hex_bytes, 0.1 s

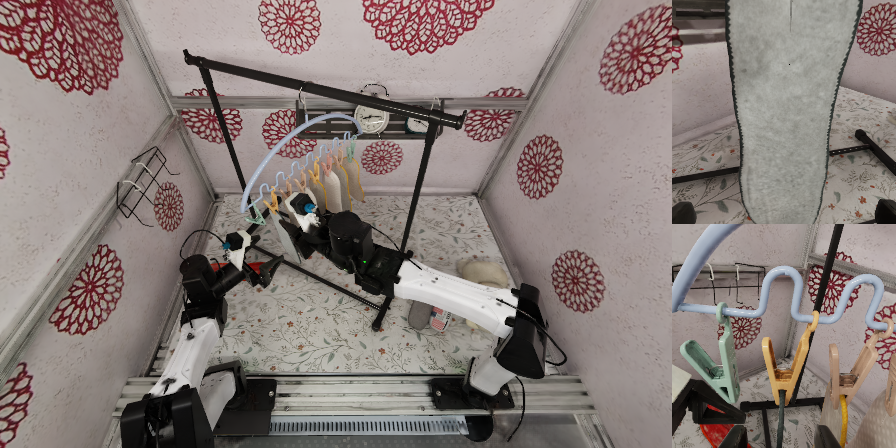R -103 477 414, -75 8 65, 64 -15 76, 37. L -184 613 421, 68 6 73, 74 -2 -68, 93. Camera 865, 0 77 64, 100 0 0

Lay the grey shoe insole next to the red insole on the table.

80480785F8008008009BA7EF80E87180E8357F8014
